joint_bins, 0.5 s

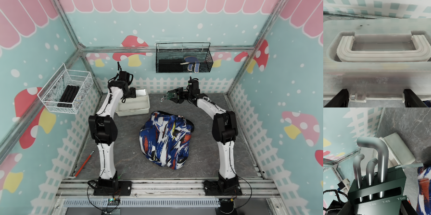R joints 15 129 109 -11 -45 90, 549 -27 192, 39 84 -38, -52 -14 -84, 51. L joints -6 124 124 -58 -7 -10, 540 271 194, 53 8 -84, 13 -99 -1, 73. Camera -111 43 881, 62 -1 -78, 0 -100 1

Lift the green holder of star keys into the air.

128 128 129 126 128 128 24 129 145 160 109 130 128 192
